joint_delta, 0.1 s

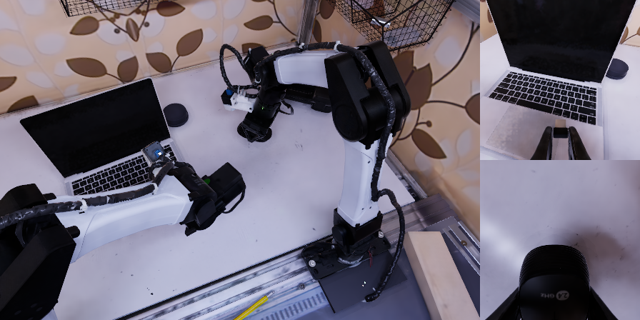R joints 7 109 75 -47 -8 -37, 375 -235 51, 14 16 -98, 70 -72 -2, 58. L joints -68 110 71 -49 -66 -86, 276 42 129, 86 32 -41, 34 -94 -1, 13. Camera -117 3 715, 52 -20 -83, -36 -93 0

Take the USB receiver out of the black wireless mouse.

R497533492562509538459 L500500500500500500496
